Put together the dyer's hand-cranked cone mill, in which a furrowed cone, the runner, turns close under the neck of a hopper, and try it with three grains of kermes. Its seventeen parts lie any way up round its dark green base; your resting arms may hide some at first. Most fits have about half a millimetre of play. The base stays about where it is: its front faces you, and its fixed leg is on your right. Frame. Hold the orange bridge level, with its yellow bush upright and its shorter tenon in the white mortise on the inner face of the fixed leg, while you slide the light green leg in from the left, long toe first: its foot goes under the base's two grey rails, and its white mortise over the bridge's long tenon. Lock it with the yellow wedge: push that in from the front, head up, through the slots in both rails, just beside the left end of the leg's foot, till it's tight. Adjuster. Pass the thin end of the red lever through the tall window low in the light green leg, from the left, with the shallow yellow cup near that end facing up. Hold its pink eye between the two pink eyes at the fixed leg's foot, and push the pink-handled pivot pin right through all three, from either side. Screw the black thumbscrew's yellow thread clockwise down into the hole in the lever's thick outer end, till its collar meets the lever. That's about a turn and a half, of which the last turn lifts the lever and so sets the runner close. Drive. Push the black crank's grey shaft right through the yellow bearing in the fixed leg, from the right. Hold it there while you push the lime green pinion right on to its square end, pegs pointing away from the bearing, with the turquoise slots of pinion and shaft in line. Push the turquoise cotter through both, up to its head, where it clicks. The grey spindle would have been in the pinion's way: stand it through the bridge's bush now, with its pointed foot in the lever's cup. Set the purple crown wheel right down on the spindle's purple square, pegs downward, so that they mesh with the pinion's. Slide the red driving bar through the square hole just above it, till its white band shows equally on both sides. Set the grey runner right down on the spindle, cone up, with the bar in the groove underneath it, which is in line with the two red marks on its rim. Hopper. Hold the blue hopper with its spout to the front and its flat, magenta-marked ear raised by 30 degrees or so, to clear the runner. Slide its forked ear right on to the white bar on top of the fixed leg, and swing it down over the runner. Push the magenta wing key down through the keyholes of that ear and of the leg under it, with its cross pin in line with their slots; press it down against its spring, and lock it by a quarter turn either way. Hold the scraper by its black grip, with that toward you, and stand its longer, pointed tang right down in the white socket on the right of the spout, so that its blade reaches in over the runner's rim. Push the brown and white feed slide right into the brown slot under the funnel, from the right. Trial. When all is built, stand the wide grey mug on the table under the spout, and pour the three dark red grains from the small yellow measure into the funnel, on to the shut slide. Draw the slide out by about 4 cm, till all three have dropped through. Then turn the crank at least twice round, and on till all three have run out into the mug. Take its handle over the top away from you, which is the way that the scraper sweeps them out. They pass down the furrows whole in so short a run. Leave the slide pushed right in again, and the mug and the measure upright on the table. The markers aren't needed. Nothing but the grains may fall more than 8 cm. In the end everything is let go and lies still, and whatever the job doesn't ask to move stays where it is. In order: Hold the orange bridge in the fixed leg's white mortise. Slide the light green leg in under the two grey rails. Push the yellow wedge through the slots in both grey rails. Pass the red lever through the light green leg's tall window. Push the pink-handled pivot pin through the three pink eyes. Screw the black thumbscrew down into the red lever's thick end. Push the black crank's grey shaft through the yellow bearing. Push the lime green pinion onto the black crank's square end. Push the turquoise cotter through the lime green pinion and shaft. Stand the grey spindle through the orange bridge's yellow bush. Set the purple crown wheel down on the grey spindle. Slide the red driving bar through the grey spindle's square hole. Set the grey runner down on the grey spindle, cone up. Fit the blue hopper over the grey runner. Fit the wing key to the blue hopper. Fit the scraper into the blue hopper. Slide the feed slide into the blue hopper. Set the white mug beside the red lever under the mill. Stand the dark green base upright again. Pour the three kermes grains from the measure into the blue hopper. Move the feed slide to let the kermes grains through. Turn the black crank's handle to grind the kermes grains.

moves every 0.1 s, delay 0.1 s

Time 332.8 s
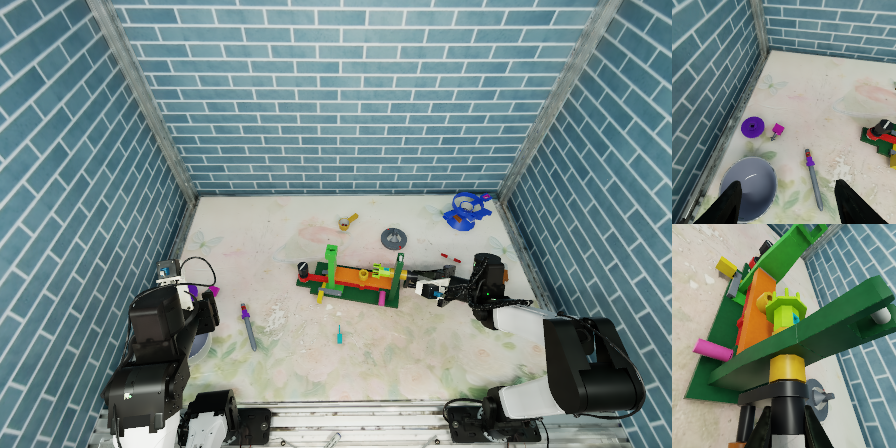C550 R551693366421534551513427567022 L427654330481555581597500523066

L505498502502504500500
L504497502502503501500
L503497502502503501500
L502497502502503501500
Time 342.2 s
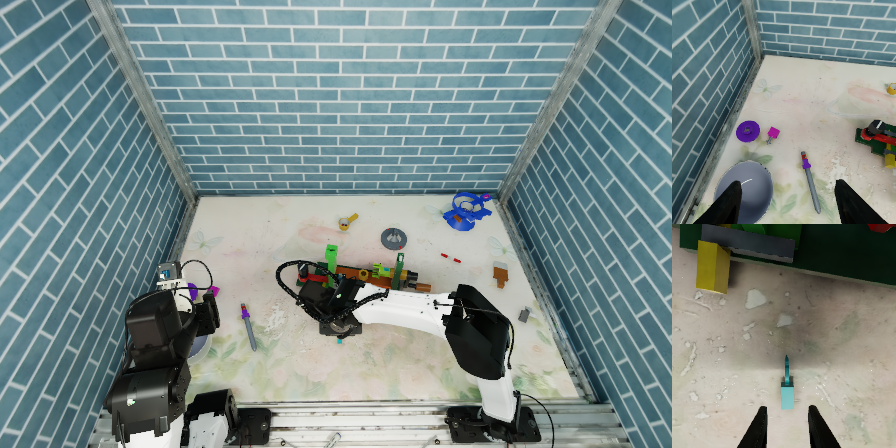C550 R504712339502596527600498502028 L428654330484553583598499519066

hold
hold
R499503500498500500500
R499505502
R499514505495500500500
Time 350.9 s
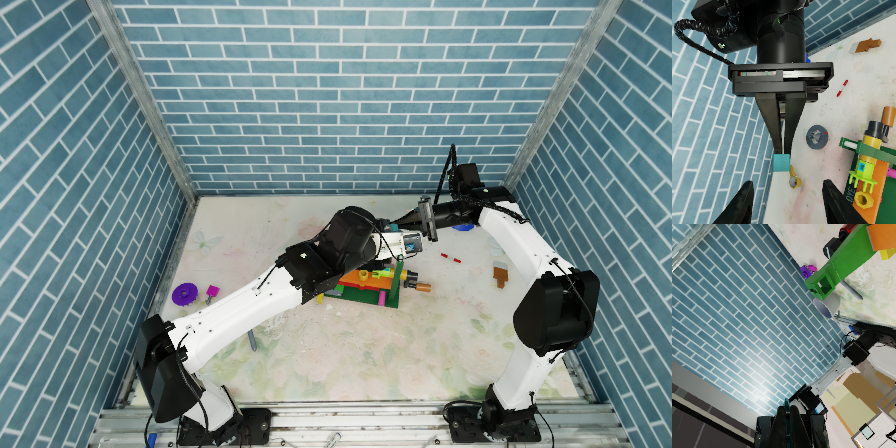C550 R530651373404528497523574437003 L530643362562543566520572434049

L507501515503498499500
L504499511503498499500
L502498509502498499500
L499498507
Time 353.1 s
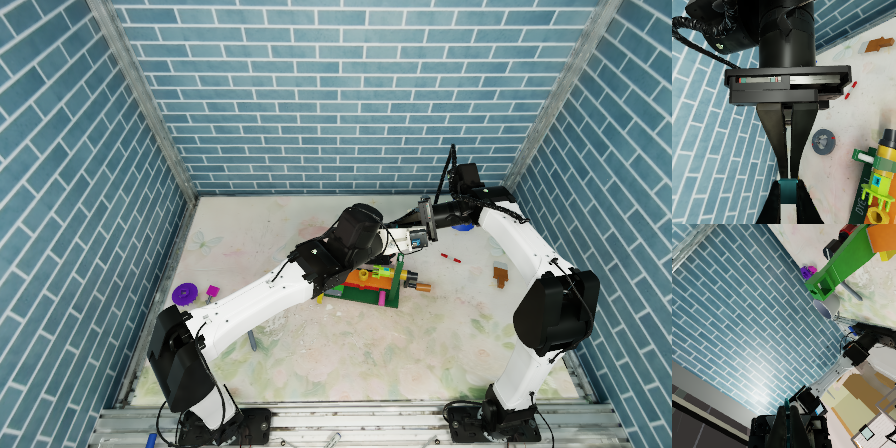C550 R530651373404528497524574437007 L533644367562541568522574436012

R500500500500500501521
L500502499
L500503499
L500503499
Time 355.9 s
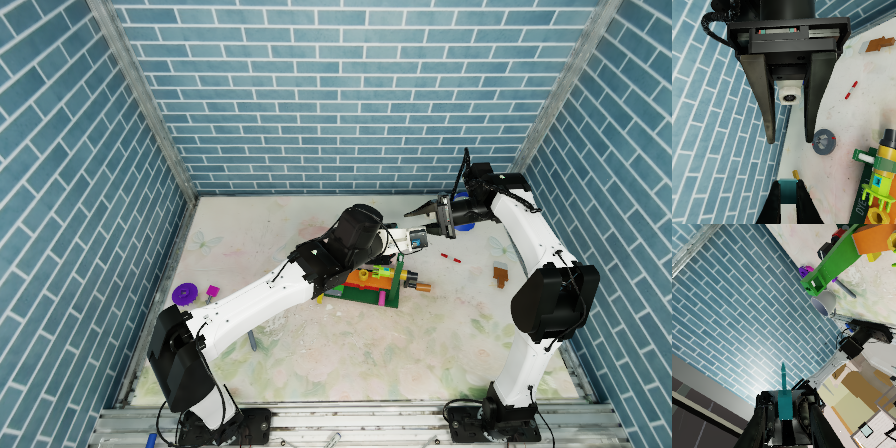C550 R540649373404529497524573436031 L533645367561540568522574436012

hold
hold
hold
hold
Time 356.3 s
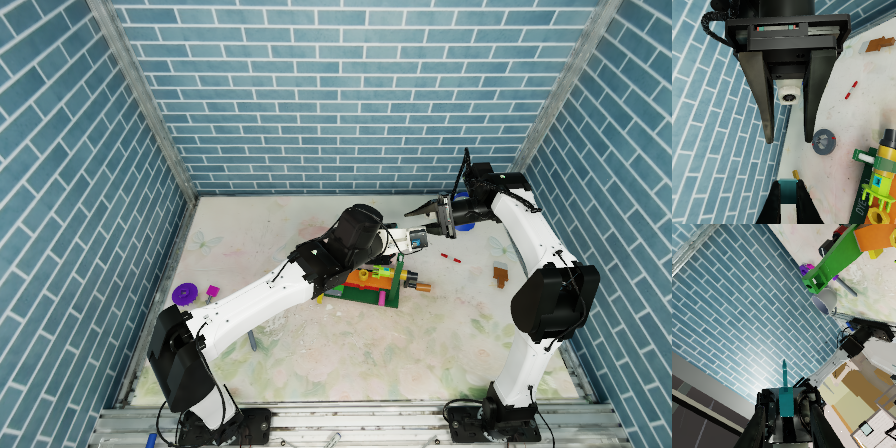C550 R540648372404528497523574436031 L533645367561540568522574436012

R504501498504502497500 L497505498498502502490
R508502495507503494500 L494509495495503504490
R520502488515505486500 L488523489488508508490
R531500481522507479500 L482533484482513510490
R543499475530510471500 L476538475474518511490
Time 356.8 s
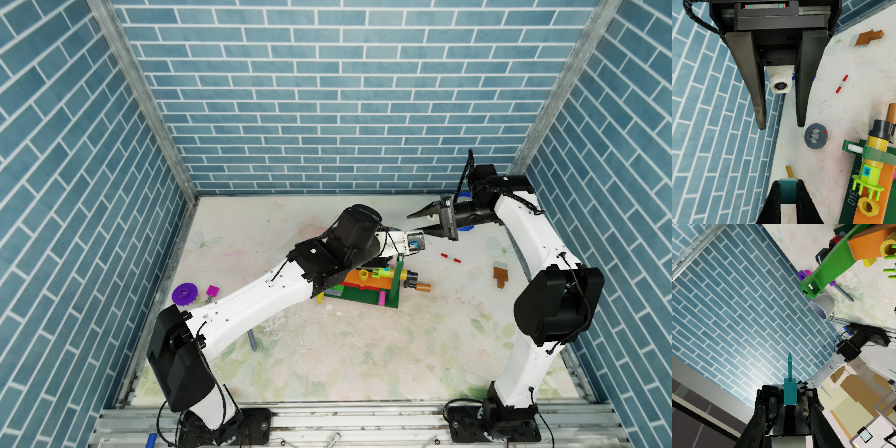C550 R543649372405532501525575439031 L530649366561548563517571431012

R551502472534511465500 L474540466469521510490
R557509471534512460500 L485530467466522507490
R561514473533513457500 L497517472466521503490
R564519474530514454500 L512508486469518500490
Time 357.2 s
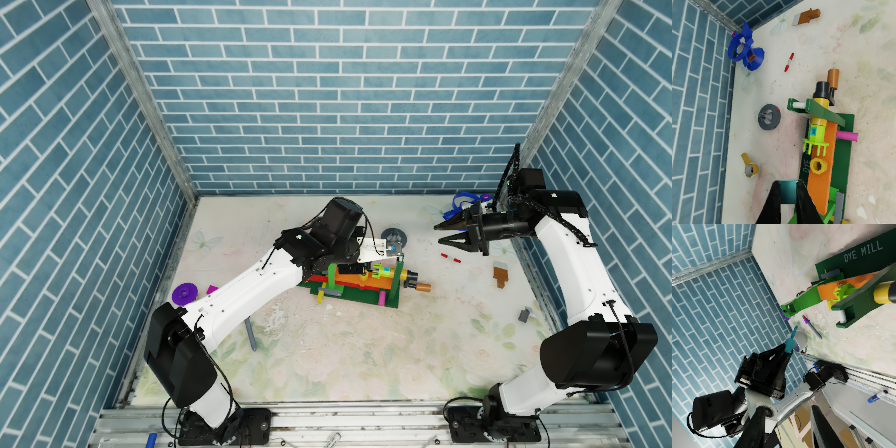C550 R557647361418553524541582460031 L522661362561569538500549413012

R567520474528515452500 L518512493470516500490
R569519473526516451500 L519514497472513499490
R570518472525517450500 L518514499473512498490
R565516473524514450500 L515513498474510497490
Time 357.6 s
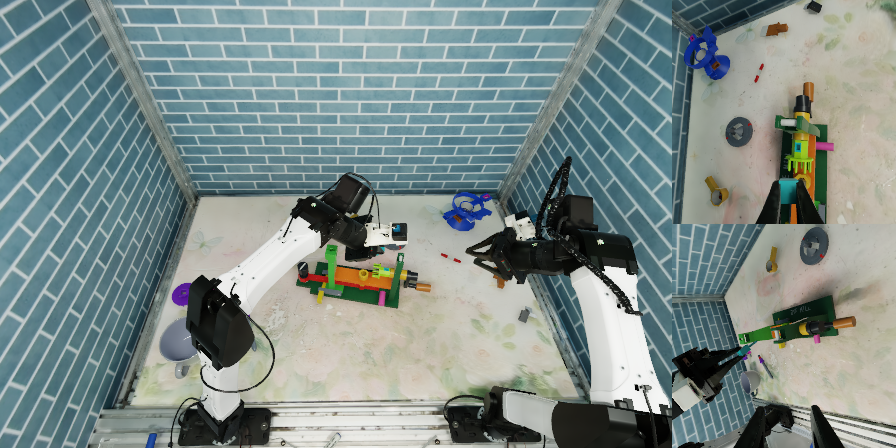C550 R575650350449570549567568472031 L528664365564576513489526404012

R560513475524512449500 L513513499474509496490
R552508479524508450500 L510515497476508496490
R547505481525505450500 L508516495477507495490
R542500485524504453500 L505514492482506495490
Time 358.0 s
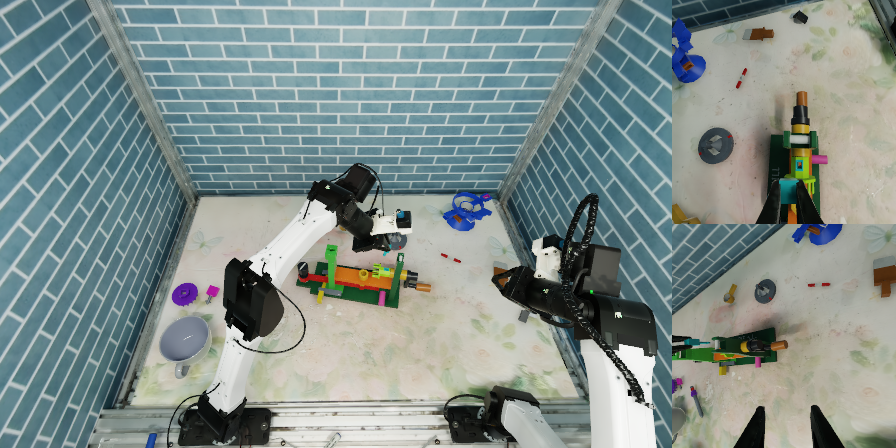C550 R588655337484572568589539479031 L533670370565576495485507401012

R539496489523504456500 L504511490486506495490
R532491496519505465500 L503504489490505496490
R527490501515506474500 L503500491493504496490
R521488506511506483500 L502498492495504496490
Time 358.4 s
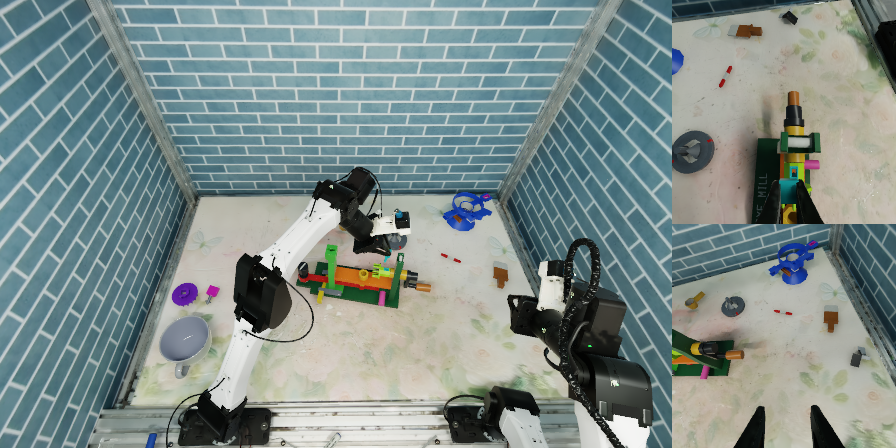C550 R595657330505561579598511485031 L534675370566574487483497401012

R517488507510506489500 L501498493495503496490
R514488508509506492500 L501498493495503497490
R512489508508505494500 L501498493496503497490
R511489507508505495500 L501499493496503497490
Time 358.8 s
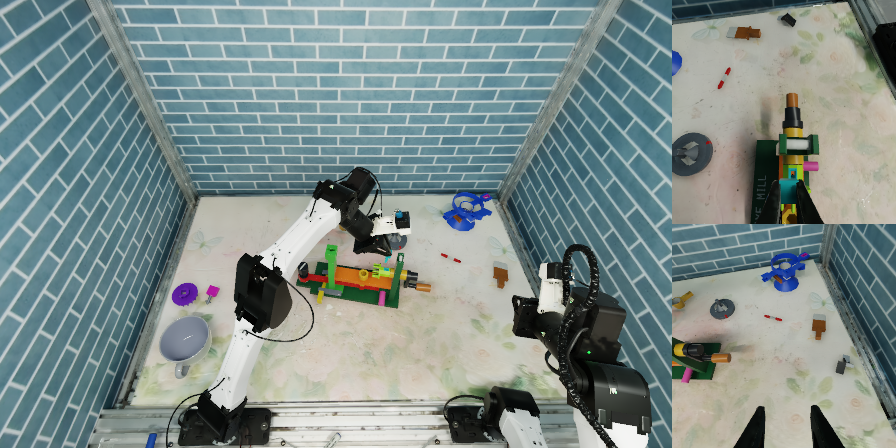C550 R597656330512558581599501485031 L534674370566573486483496402012

R511490507508505496500 L501499494496503497490
R509490506507505496500 L500499494496502498490
R507491505506504497500 L499500495496502499490
R505492504504503498500 L500501497
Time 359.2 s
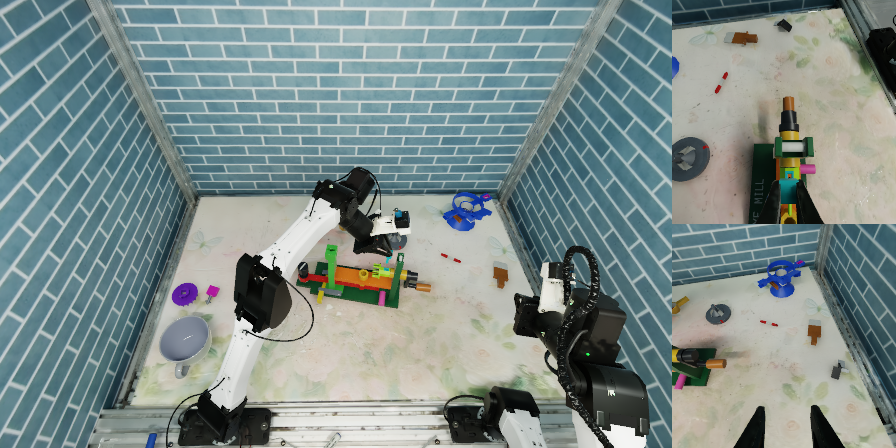C550 R599655331515555582599498483031 L534674369568571483481495402012

R503495503503502500500
R501498501
L500498500
R498501500 L500497500
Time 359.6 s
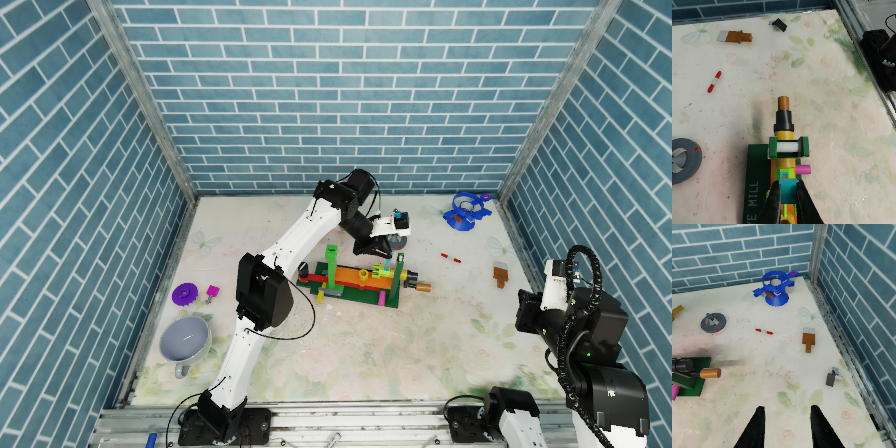C550 R600653332518551584598497481031 L534675368567571480480492402012

R498501499 L500498501
R499502499 L500498501
L500498501
hold
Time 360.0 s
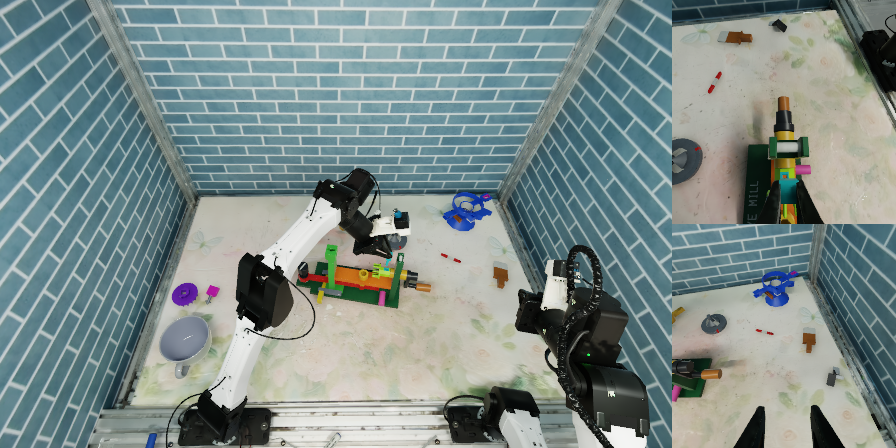C550 R600653332518551584598498480031 L534675368568571480480492402012

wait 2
L500501500
L500502501501499499490
L500506501501499498490
L500508501501499497490
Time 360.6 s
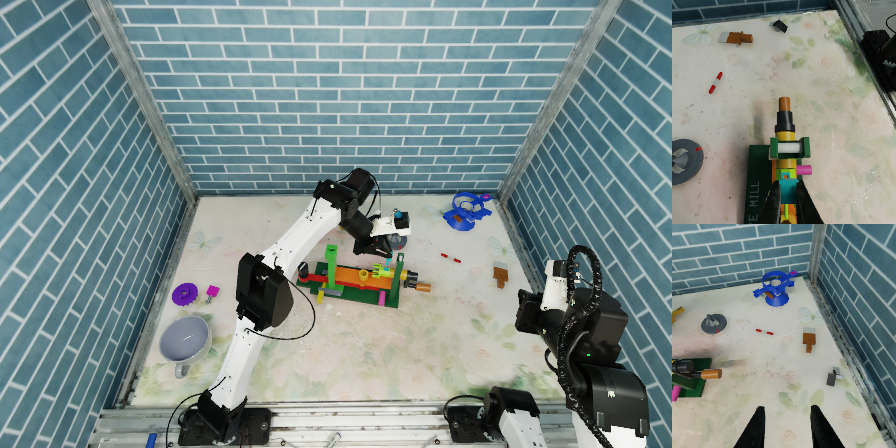C550 R600653332518551584598498480031 L534676368567571480480492402012

L500500501502499495490
L501491502504499494490
L501494502504499495490
L501496501503499496490
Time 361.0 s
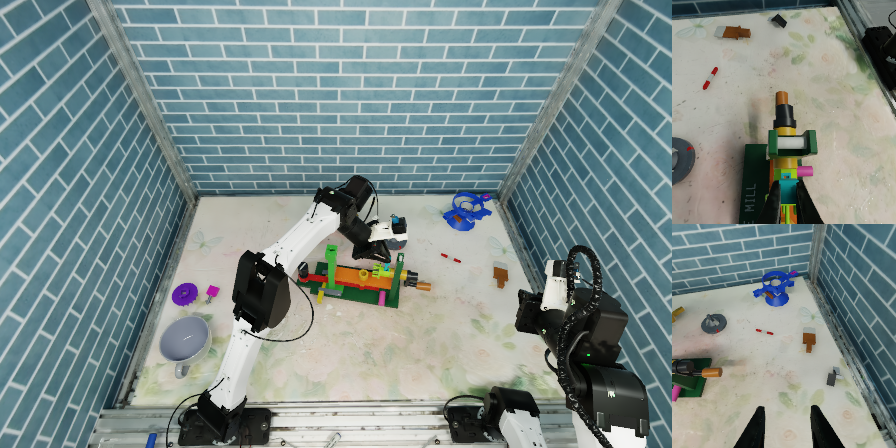C550 R600653332518551584598498480031 L534680368568570479480491402012

L500495500502499497490
L500492500502499497490
L500491499502499498490
L499491499
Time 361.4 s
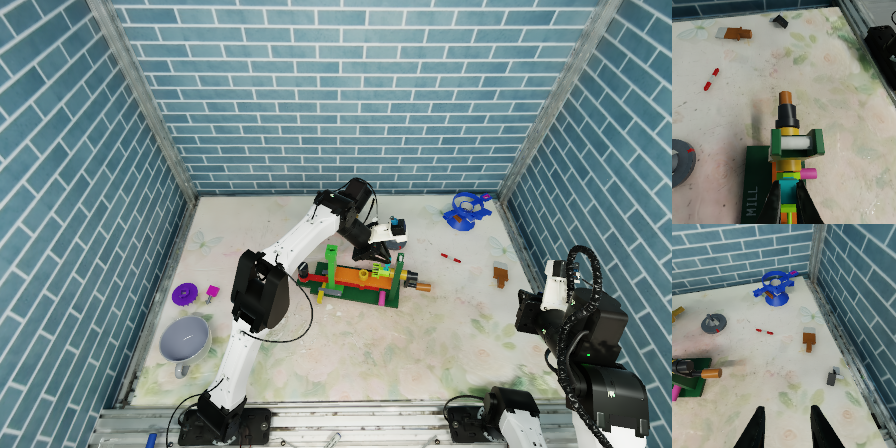C550 R600653332518551584598498480031 L534682369570569480480492402012

L499491499
L499491498
L499491498
L499491499
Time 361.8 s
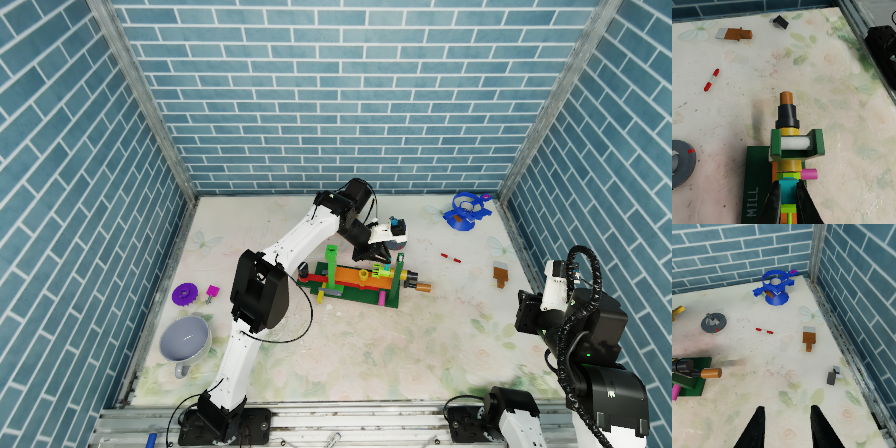C550 R600654332518552584598498480031 L534682369570569480479493402012

L500492500
L500496500
hold
hold
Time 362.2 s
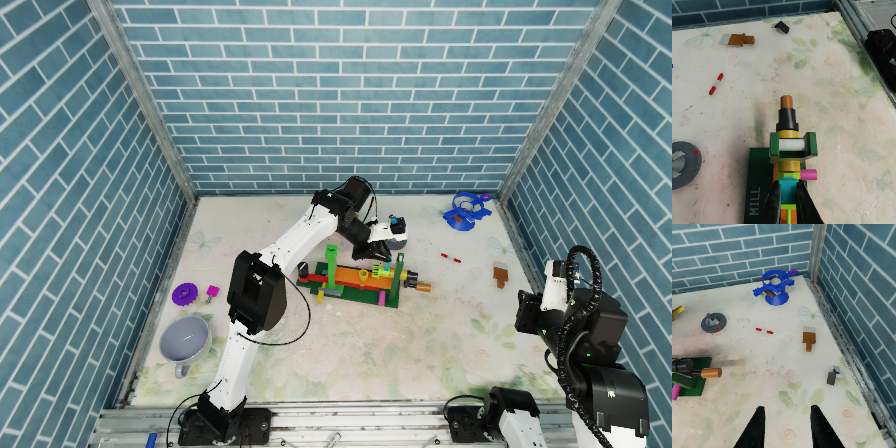C550 R600654332518552584598498480031 L534679369571568482480494402012

hold
L499503499
L499504499
L499507499
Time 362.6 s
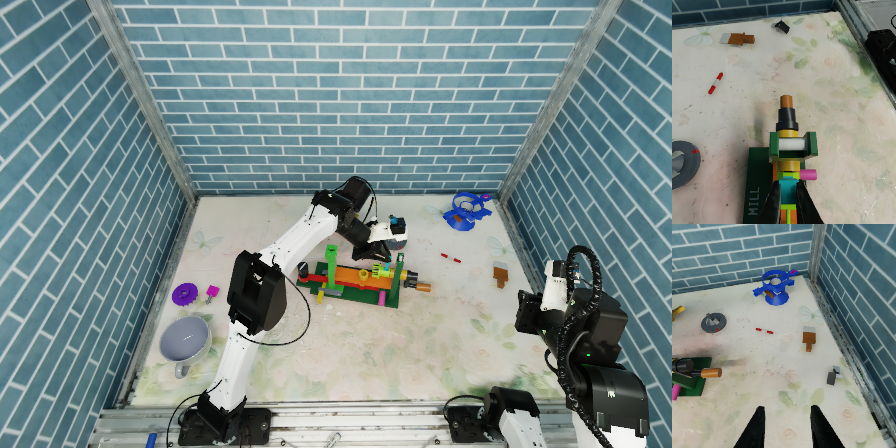C550 R600654332518552584598498480031 L534680368571568481480494402012

L499506500
L499504501
L500504501
L500507501
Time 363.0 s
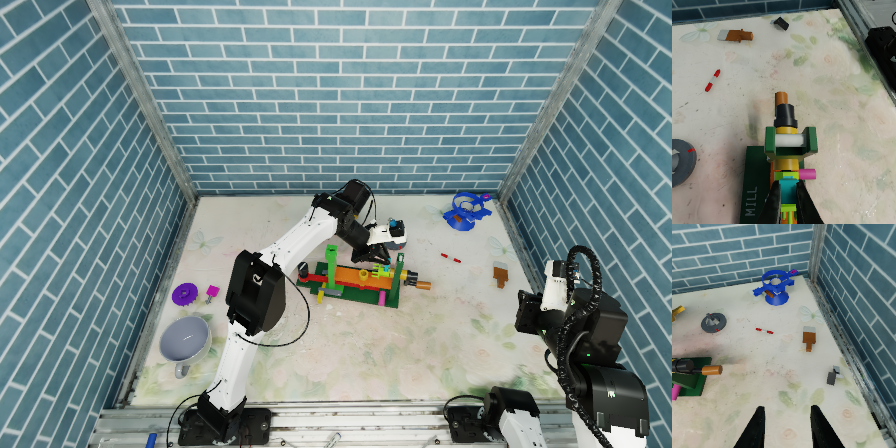C550 R600654332518552584598498480031 L534682368571568481480494402012

L500509500
L500511500
L500511500
L500510499
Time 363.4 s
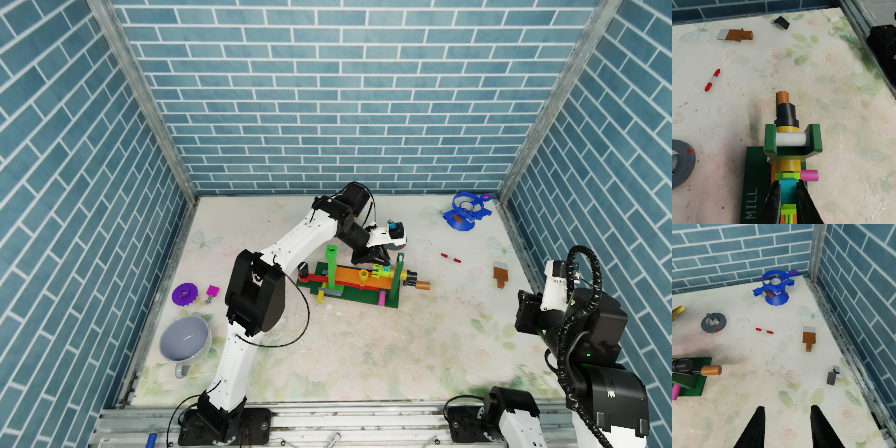C550 R600654332518552584598498480031 L534684368571568481480494402012

L500509499
L500508498
L500506498
L500509498
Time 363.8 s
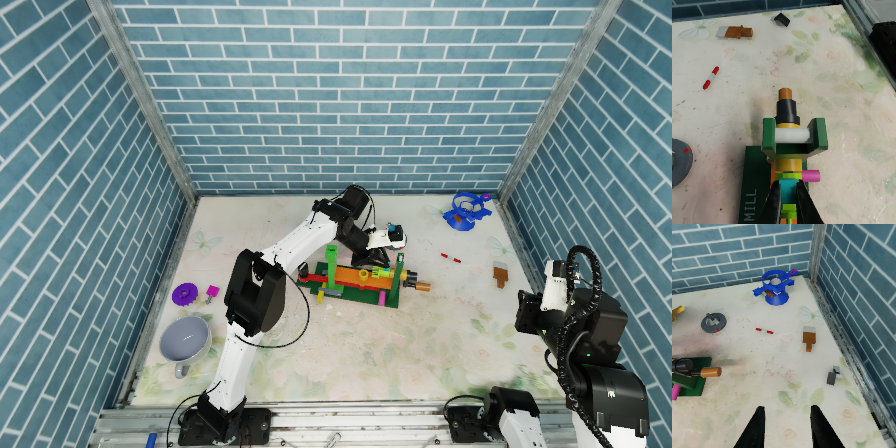C550 R600654332518552584598498480031 L534686368571567482480494402012

L500511498
L500513498
L501514498
L501514498
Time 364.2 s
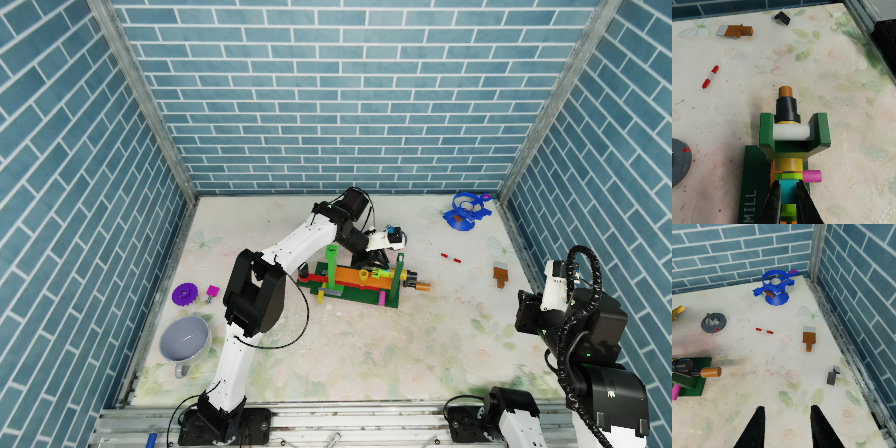C550 R600654332518552584598498480031 L534687368572567482480495402012

L501516497
L500518498
L500521498498500502490
L500521498498500503490
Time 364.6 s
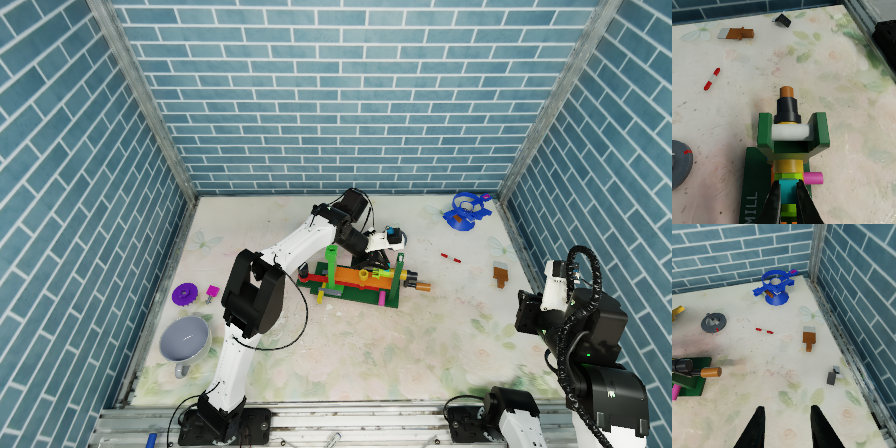C550 R600654332518552584598498480031 L534687368573566483480497402012

L500520498497500503490
L499520499497500504490
L499521499498500504490
L499521499498500504490
L499520499498500504490
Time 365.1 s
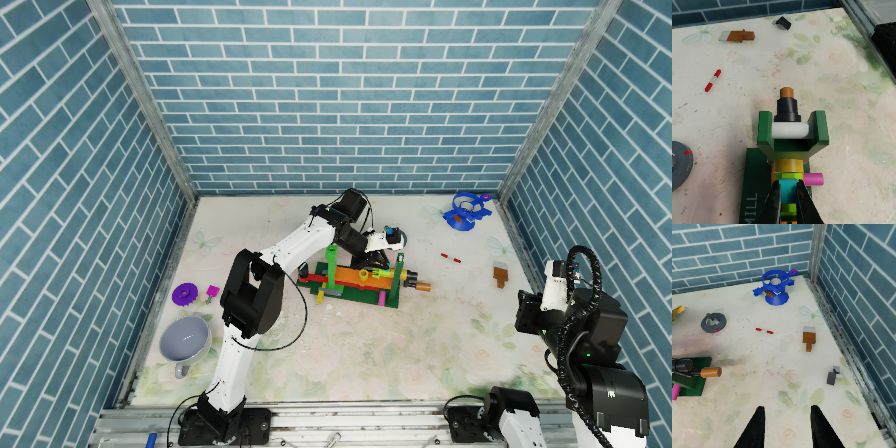C550 R600654332518552584598498480031 L534687368574565483480497402012

L498520500498500505490
L498520500498500505490
L498518501498499505490
L498516501498499504490
L498510502499499503490
L498505502499499501490
L498503502
L499501501500500500490
L500501500500500500514
L500501500500500500509
L500501500500500500507
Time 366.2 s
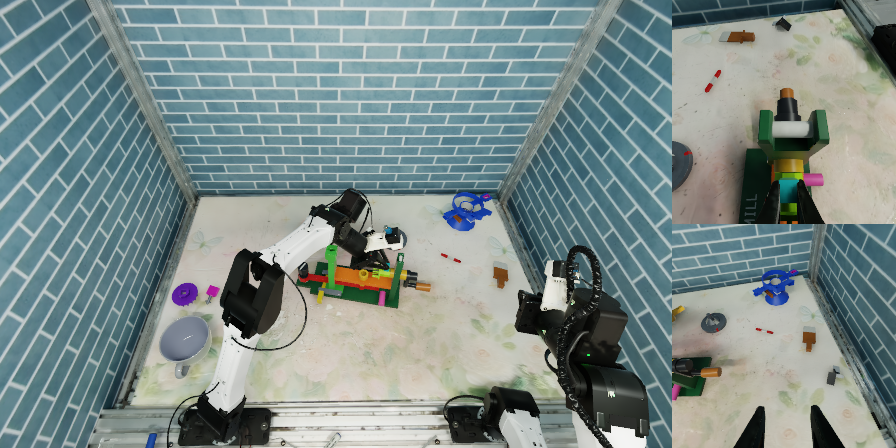C550 R600654332518552584598498480031 L534688368574565483480496402017

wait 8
L499497500
L497495500
L493490501
L488485502
L481475501500499501500
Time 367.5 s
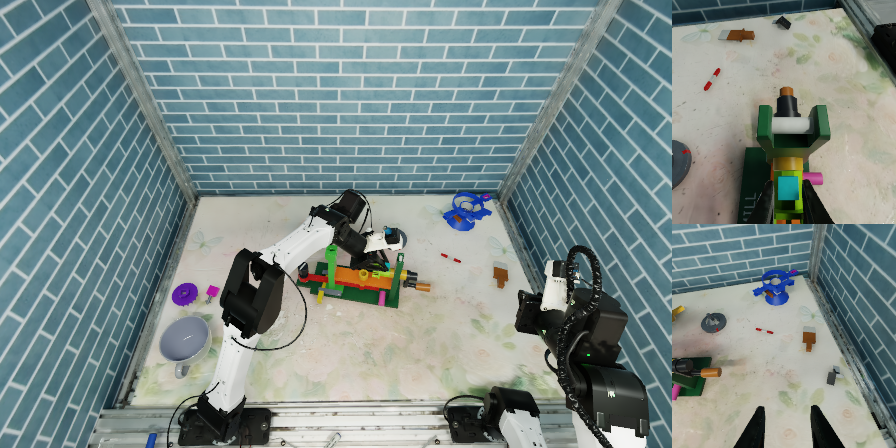C550 R600654332518552584598498480031 L533688368574565483481495402021

L476466499500499501500
L470455494497494503500
L464451490494489506500
L454451489487480510500
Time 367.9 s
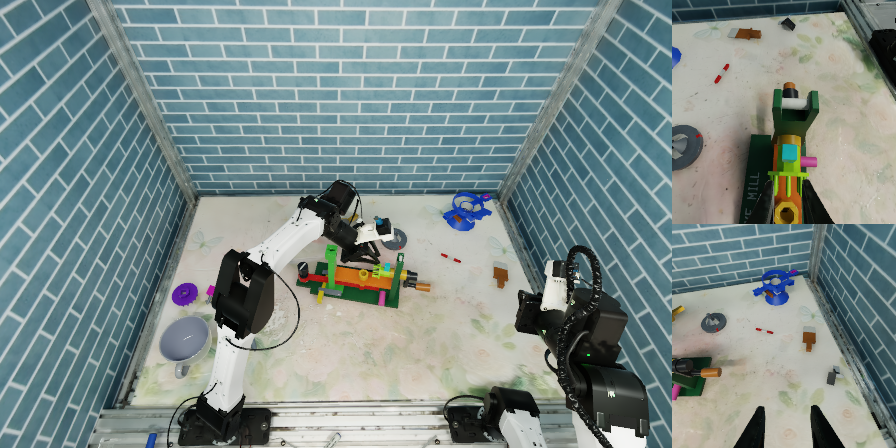C550 R600654332518552584598498480031 L526680369574566485486493401021

L447454491481472513500
L437464491476466517525
L432474488473462519525
L426490483474463521515
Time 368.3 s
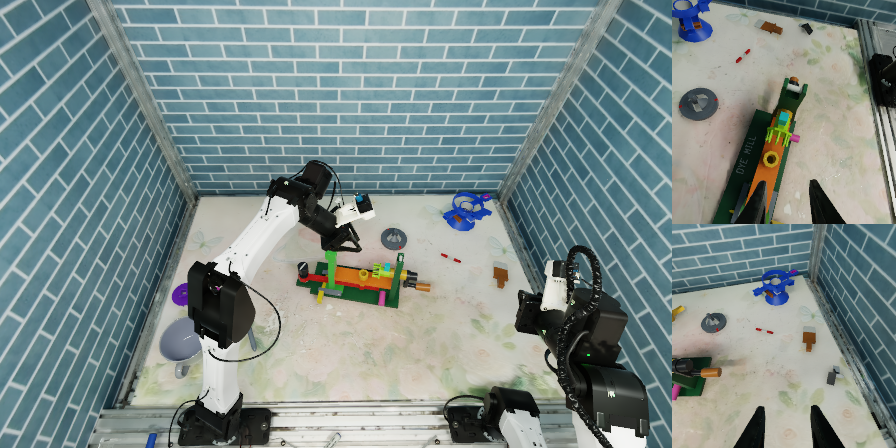C550 R600654332518552584598498481031 L514665369572569493508483402031

L422502479476464523500
L418514475480468524500
L416525472481470526500
L418533471481472526500
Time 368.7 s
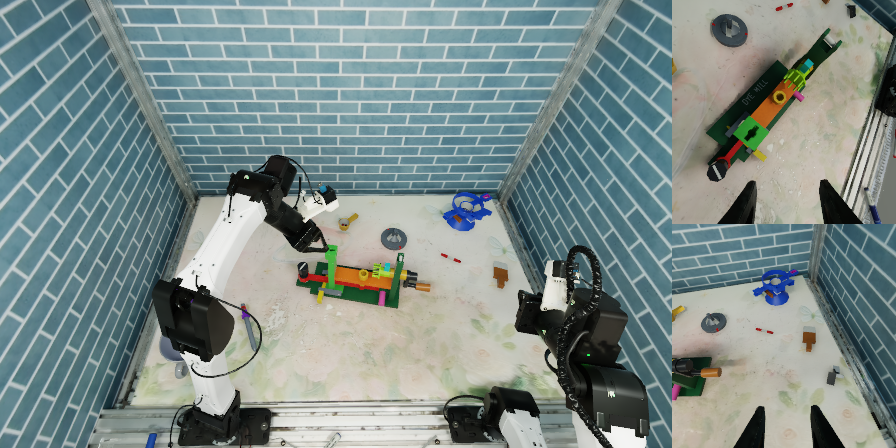C550 R600654332518552584598498481031 L492660365560580503545469417045

L422536472481473526500
L431543479478472524500
L439548487475471522500
L447554494472468519500
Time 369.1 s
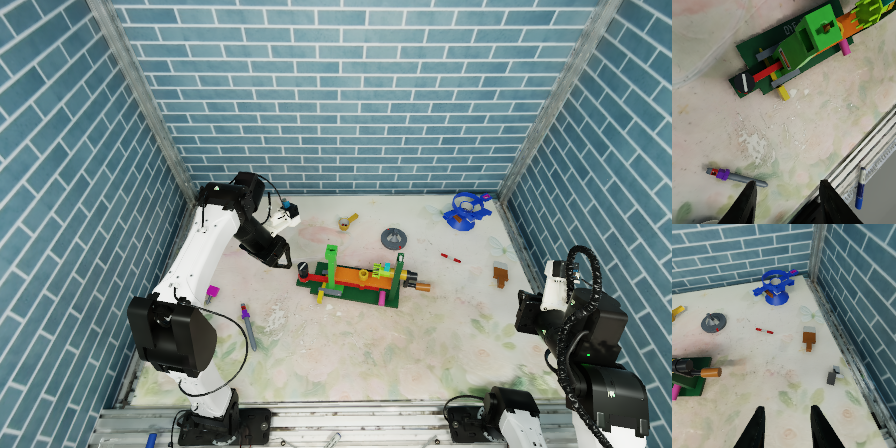C550 R600654332518552584598498481031 L469668359540591503574469440045

L451561499469466517500
L453567497466464517500
L454568495466464517500
L456564489467464517500
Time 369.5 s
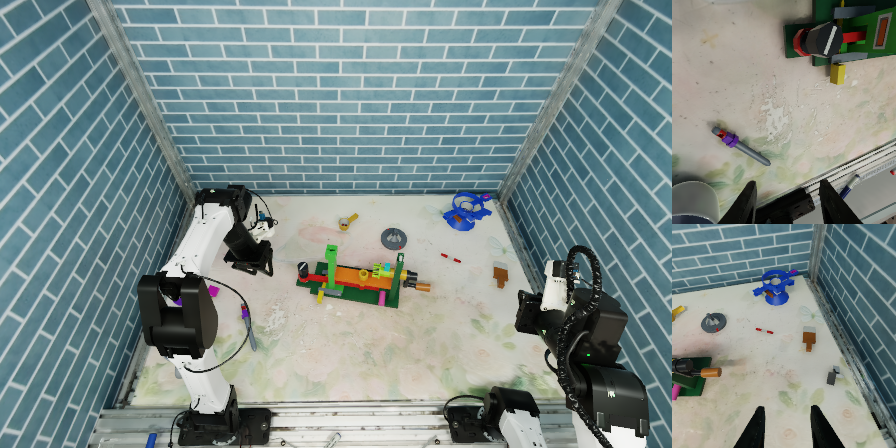C550 R600654332518552584598498481031 L453686360527596488594471481045

L456561485468464517500
L461555480469467516500
L465550477471470516500
L475537477476478513500
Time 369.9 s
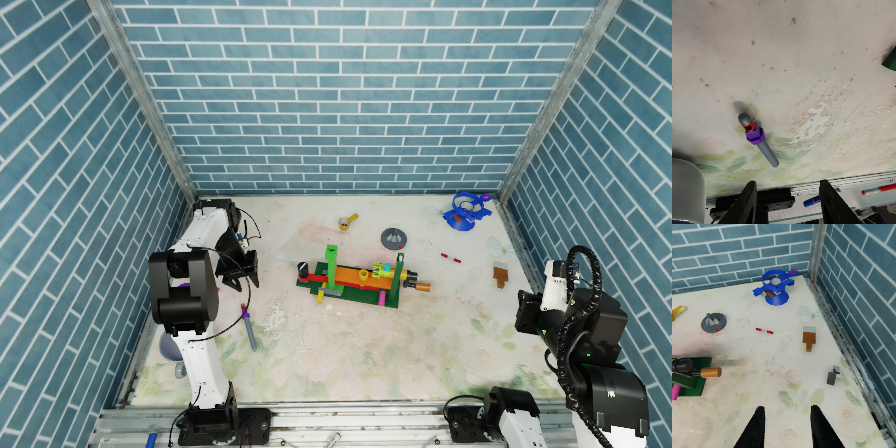C550 R600654332518552584598498481031 L441703360523593472596483522045

L482526479480485510500
L489515482485492507500
L493510483487496505500
L494507483489498504500
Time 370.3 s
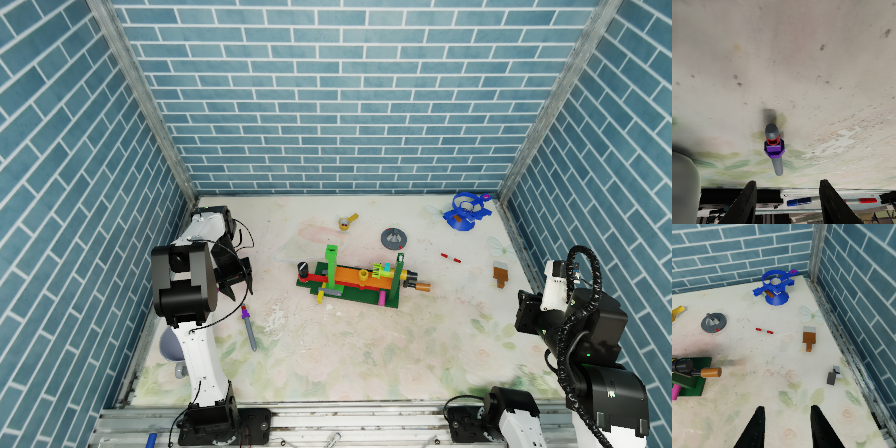C550 R600654332518552584598498481031 L437710358522591465592493539045

L495507483489500503500
L495507483489500503500
L495506483489500502500
L496505484490500502500
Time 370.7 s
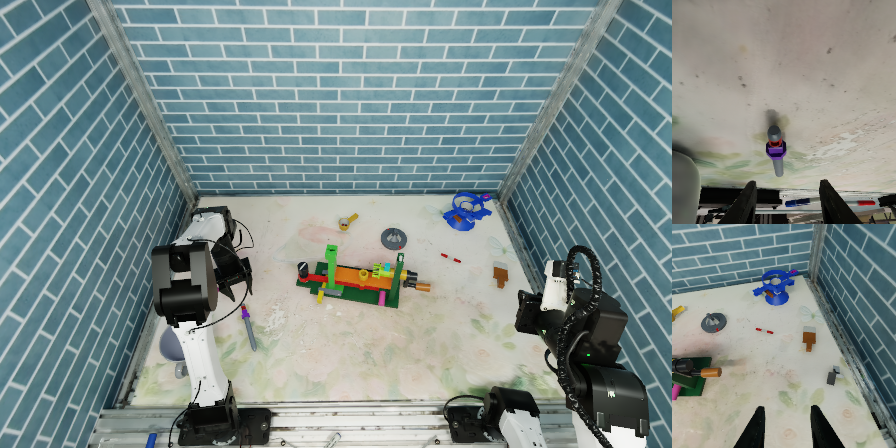C550 R600654332518552584598498481031 L437710358521591465592494540045

L498502486492500501500
L499499489494501500500
L500498494497501500500
L501499497
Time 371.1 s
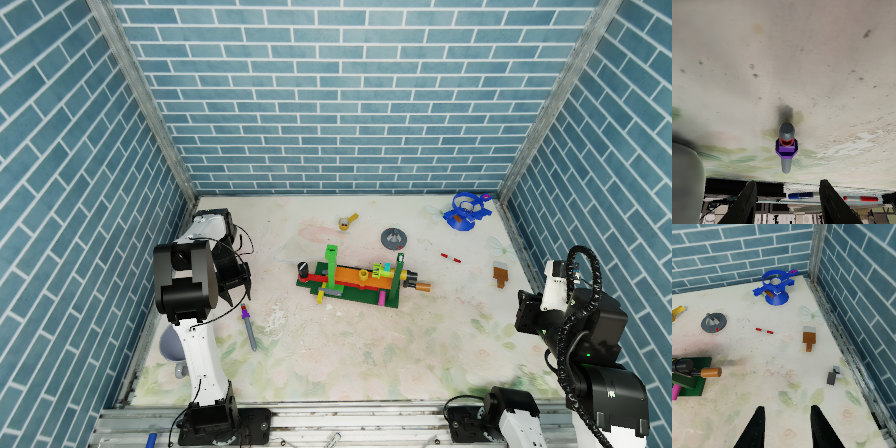C550 R600654332518552584598498481031 L435711355519589458592499540045

hold
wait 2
L502502500
L504505498
L505512496
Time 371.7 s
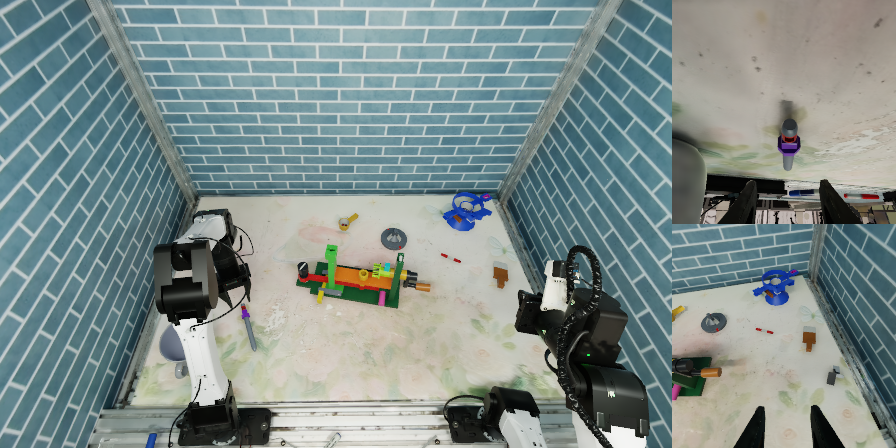C550 R600654332518552584598498481031 L435711354519588456592500540045

L505519495
L505523498504500500500
L506525500506500500500
L506521504507500501500
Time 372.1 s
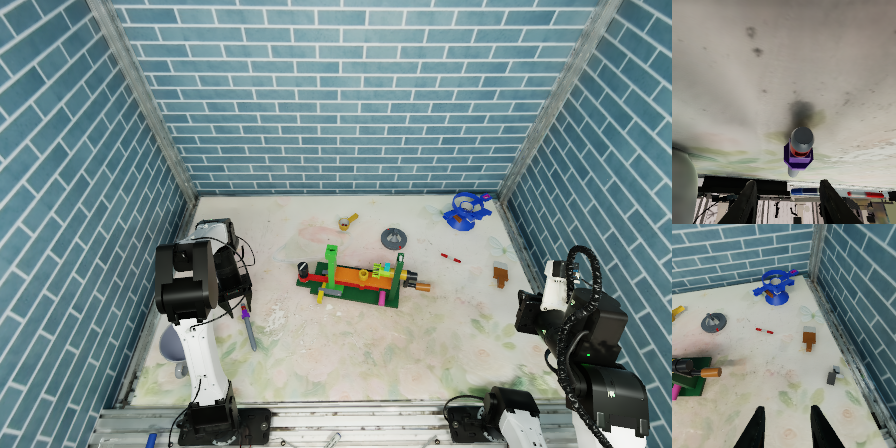C550 R600654332518552584598498481031 L436717348520585452592501540045

L506517507508500501500
L504511511508500501500
L503507511507500500500
L502503511507500500500
